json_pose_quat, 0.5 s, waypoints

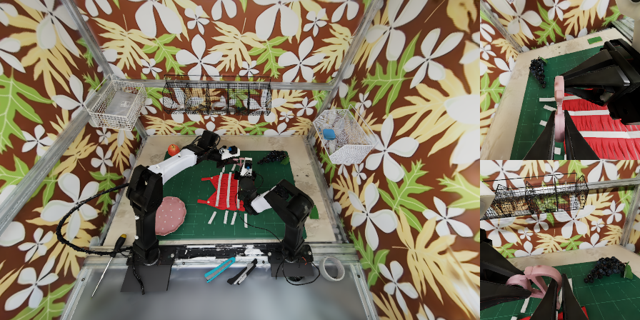R 387 -113 182, 100 -7 5, -6 -99 -10, 9. L 396 -63 178, 9 -84 -54, -97 5 -24, 9. Camera -119 -60 880, 60 -3 -80, -2 -100 2
{"right": {"position": [0.387, -0.113, 0.182], "rotation": [0.013, -0.687, 0.060, -0.724], "gripper": 0.009}, "left": {"position": [0.396, -0.063, 0.178], "rotation": [0.269, 0.561, -0.674, 0.400], "gripper": 0.009}}

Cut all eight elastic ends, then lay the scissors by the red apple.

{"right": {"position": [0.388, -0.118, 0.194], "rotation": [0.065, -0.678, 0.101, -0.725], "gripper": 0.000}, "left": {"position": [0.397, -0.047, 0.190], "rotation": [0.304, 0.529, -0.665, 0.430], "gripper": 0.000}}
